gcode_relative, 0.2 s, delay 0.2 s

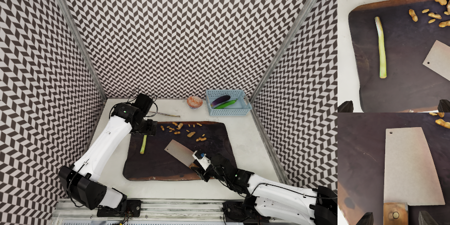R 187 -69 89, 49 61 -62, 78 -63 0, 50. L 295 193 245, 34 -4 -94, -10 -100 1, 90. Camera -101 74 865, 63 0 -77, 1 -100 1

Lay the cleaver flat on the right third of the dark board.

T1 G91 G1 X0.4 Y-0.3 Z-7.4 A0.1 B-0.3 C0.5 S49.6
